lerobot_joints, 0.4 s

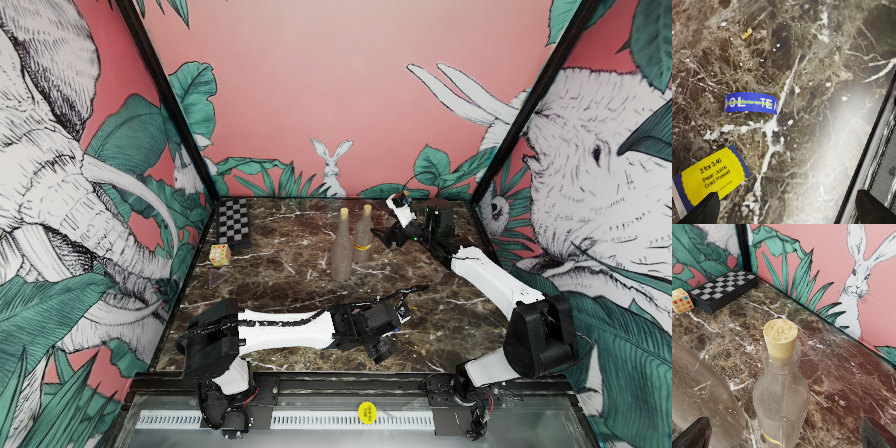R joints 17 87 63 -2 -32 -13, 409 -92 247, 60 72 -36, 77 -64 -1, 88. L joints -74 92 62 -27 -7 -10, 120 -79 109, 25 -50 -83, -89 -45 0, 82. Camera -130 60 881, 64 -1 -77, 0 -100 2
{"right_j1.pos": 17.2, "right_j2.pos": 86.6, "right_j3.pos": 63.5, "right_j4.pos": -1.7, "right_j5.pos": -32.1, "right_j6.pos": -13.4, "right_grip.pos": 94, "left_j1.pos": -73.8, "left_j2.pos": 91.8, "left_j3.pos": 62.0, "left_j4.pos": -26.9, "left_j5.pos": -7.5, "left_j6.pos": -9.7, "left_grip.pos": 87}

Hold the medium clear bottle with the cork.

{"right_j1.pos": 18.4, "right_j2.pos": 88.6, "right_j3.pos": 65.4, "right_j4.pos": -1.2, "right_j5.pos": -31.0, "right_j6.pos": -12.7, "right_grip.pos": 95, "left_j1.pos": -73.5, "left_j2.pos": 91.8, "left_j3.pos": 62.0, "left_j4.pos": -26.8, "left_j5.pos": -7.3, "left_j6.pos": -9.8, "left_grip.pos": 87}
